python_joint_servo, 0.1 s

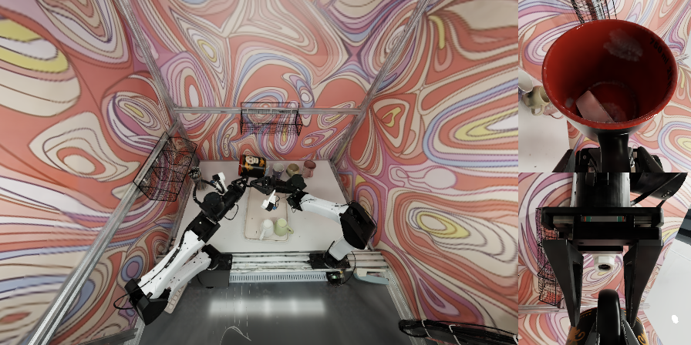R joints 43 95 60 55 -48 -88, 252 91 372, -3 97 24, -21 -24 95, 15. L joints -34 43 43 3 -1 -71, 263 128 379, 83 -55 4, -21 -25 94, 50. Camera -121 71 903, 63 -1 -77, -1 -100 1
right.servo_j([0.744, 1.655, 1.050, 0.968, -0.830, -1.531])
right.gripper.move(0.015)
left.servo_j([-0.598, 0.743, 0.744, 0.052, -0.017, -1.232])
left.gripper.move(0.050)

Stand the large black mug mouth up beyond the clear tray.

right.gripper.move(0.000)
left.servo_j([-0.595, 0.737, 0.749, 0.042, -0.006, -1.232])
left.gripper.move(0.010)
